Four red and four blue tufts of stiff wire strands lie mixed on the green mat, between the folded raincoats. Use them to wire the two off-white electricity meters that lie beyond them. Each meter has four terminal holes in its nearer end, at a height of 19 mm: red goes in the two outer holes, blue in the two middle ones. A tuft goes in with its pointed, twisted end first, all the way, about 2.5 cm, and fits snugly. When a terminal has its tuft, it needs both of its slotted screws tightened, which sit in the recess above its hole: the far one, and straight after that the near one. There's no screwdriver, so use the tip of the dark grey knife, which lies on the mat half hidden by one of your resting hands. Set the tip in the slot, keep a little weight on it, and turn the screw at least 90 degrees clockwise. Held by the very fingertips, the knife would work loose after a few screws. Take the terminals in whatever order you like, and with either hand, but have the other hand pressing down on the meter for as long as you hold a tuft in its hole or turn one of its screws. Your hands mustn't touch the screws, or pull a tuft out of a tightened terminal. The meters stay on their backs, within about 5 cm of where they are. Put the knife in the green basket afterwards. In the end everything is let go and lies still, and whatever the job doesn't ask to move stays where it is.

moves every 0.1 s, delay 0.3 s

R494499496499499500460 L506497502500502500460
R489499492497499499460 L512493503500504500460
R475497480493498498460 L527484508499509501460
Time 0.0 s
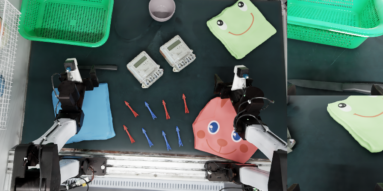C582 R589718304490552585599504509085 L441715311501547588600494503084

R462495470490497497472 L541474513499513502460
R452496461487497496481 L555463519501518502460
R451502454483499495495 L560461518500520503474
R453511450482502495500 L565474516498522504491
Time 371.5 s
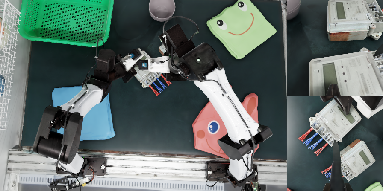C582 R525684303484596521499479598018 L499719317569557545553502415000

R502502500 L498509495496500502500
R505487496502500501490 L498509495496500502500
R507473492505500503490 L498509495496500502500
R507473493505500503490 L498509494496500502500
R505473495505500503490 L498509494496500502500
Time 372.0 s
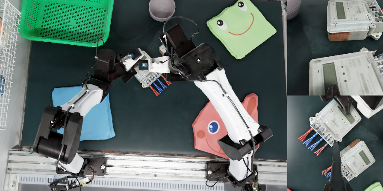C582 R525684303483596521499479598018 L499719317569557545553502415000

R503474497505500503490 L498509495496500502500
R501475498506499503490 L498509495496500502500
R499476498506499503490 L498509495496500502500
R498476498506499503490 L498509494496500502500
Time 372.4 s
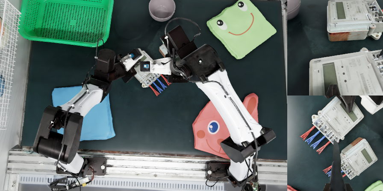C582 R526684302484597520499480598018 L499719317569557545553502415000

R498477498506499503490 L498509494496500502500
R497477498505498503490 L498509495496500502500
R497481499505499503490 L498509495496500502500
R496485500504499502490 L498509495496500502500
R496488502504499502490 L498509494496500502500
R496491503503499502490 L498509495496500502500
R495492503503499501490 L498509494496500502500
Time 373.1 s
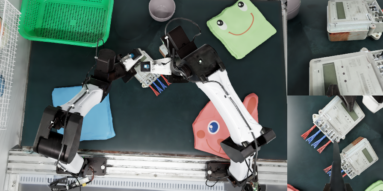C582 R526684301485597519499480598018 L499719317569557545553502415000

R495494503503499501490 L498509494496500502500
R495493503503499501490 L498509495496500502500
R495493504503499501490 L498509495496500502500
R495493504503499501490 L498509495496500502500
R495493504503499501490 L498509494496500502500
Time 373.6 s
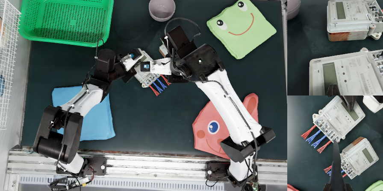C582 R526685301485597519499481598018 L499719317569557545553502415000

R495493503503499501490 L498509495496500502500
R495493503503499501490 L498509495496500502500
R495493503503499501490 L498509494496500502500
R495493503503499502490 L498509494496500502500
R496494503503499502490 L498509494496500502500
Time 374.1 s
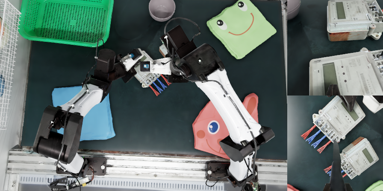C582 R526685302485597519499481598018 L499719317569557545553502415000

R496494503503499502490 L498509495496500502500
R497494503503499502490 L498509495496500502500
R497494503503499502490 L498509495496500502500
R497494503503500502490 L498509495496500502500
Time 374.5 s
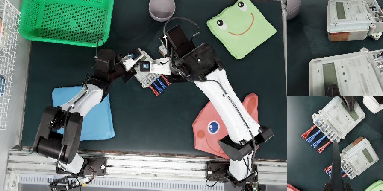C582 R525684302485597519499480598018 L499719317569557545553502415000

R497494503503500502490 L498509495496500502500
R497494503502500502490 L498509494496500502500
R497495503502500502490 L498509494496500502500
R498495503502500502490 L498509495496500502500
R498495503502500502490 L498509495496500502500
R498495503 L498509495496500502500
R499496501 L498509494496500502500
R504499495 L498509494496500502500
R507503490496500497490 L498509495496500502500
R507503490496500497490 L498509495496500502500
R509492488498500499490 L498509495496500502500
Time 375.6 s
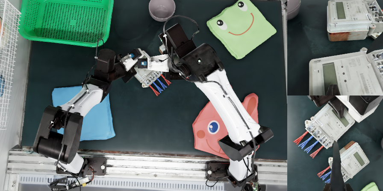C582 R523682305482595525499475597018 L499719317569557545553502415000

R510482486500500500490 L498509494496500502500
R509482488 L498509494496500502500
R506489491 L498509494496500502500
R504500495 L498509495496500502500
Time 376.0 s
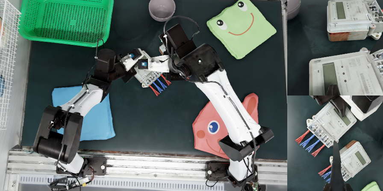C582 R524681303482595524499475597018 L499719317569557545553502415000

R502507497 L498509495496500502500
R502508497497500498490 L498509495496500502500
R502509497497500498490 L498509495496500502500
R502510497497500498490 L498509495496500502500
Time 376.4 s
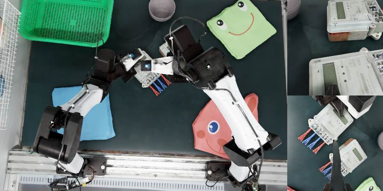C582 R525676302480594527500473596018 L499719317569557545553502415000

R502510497497500498490 L498509494496500502500
R502510497497500498490 L498509494496500502500
R502508498497500498490 L498509495496500502500
R502508498497500498490 L498509495496500502500
R502508498 L498509495496500502500
R501510500497500498490 L498509494496500502500
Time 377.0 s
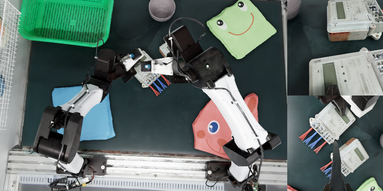C582 R526677301481595525500474597018 L499719317569557545553502415000

R500513501497500498490 L498509494496500502500
R499515503497500498490 L498509495496500502500
R498518503496500498490 L498509495496500502500
R498519504496500498490 L498509494496500502500
R497520505496500497490 L498509494496500502500
R497520505496500497490 L498509495496500502500
R497520505496500498490 L498509495496500502500
R498517503496500498490 L498509494496500502500
R499515503497500498490 L498509495496500502500
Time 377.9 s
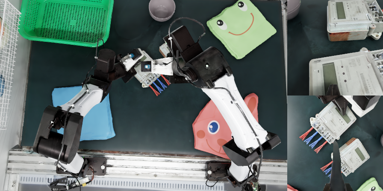C582 R525678302482595525499475597018 L499719317569557545553502415000

R499515503497500498490 L498509495496500502500
R499515503497500498490 L498509495496500502500
R499514502497500498490 L498509495496500502500
R499510502 L498509495496500502500
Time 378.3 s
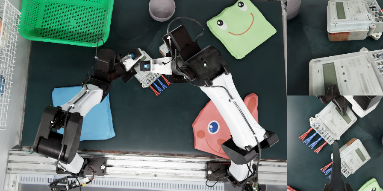C582 R525679302482595524499476597018 L499719317569557545553501415000

R500504501 L498509494496500502500
L498509494496500502500
R500498500 L498509494496500502500
R500498500 L498509495496500502500
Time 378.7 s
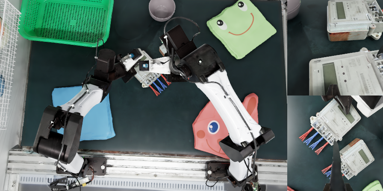C582 R525683302484596521499478598018 L499719317569557545553501415000

R500498500 L498509495496500502500
R500498500 L498509495496500502500
L498509494496500502500
L498509494496500502500
L498509495496500502500
R500501500 L498509495496500502500
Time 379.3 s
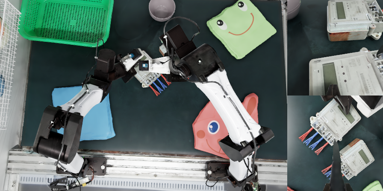C582 R525683303484596522499478598018 L499719317569557545553501415000

R500503501 L498509495496500502500
R499505502499500500490 L498509494496500502500
R499507502 L498509495496500502500
R499507501 L498509494496500502500
R498506501 L498509495496500502500
R499507501 L498509494496500502500
R499507500 L498509495496500502500
R499507500 L498509495496500502500
R499507500 L498509495496500502500
R499506499 L498509495496500502500
R499506499 L498509494496500502500
R500504499 L498509494496500502500
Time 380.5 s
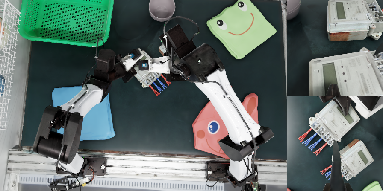C582 R524683303483596522499478597018 L499719317569557545553501415000

R500502500 L498509494496500502500
R500502500 L498509495496500502500
R500502500 L498509495496500502500
R500502500 L498509495496500502500
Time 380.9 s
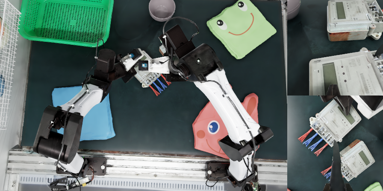C582 R524684303483596521499478598018 L499719317569557545553501415000

R500502500 L498509494496500502500
R500502500 L498509494496500502500
L498509495496500502500
R500502500 L498509495496500502500
R500502500 L498509495496500502500
L498509495496500502500
R502488496502500501490 L498509494496500502500
R505474492504500503490 L498509494496500502500
R505474492504500503490 L498509494496500502500
R505475492504500503490 L498509495496500502500
R505476493504500502490 L498509495496500502500
R505477493504500502490 L498509495496500502500
R505478493504500502490 L498509495496500502500
R505479493503500501490 L498509494496500502500
R505480492503500501490 L498509495496500502500
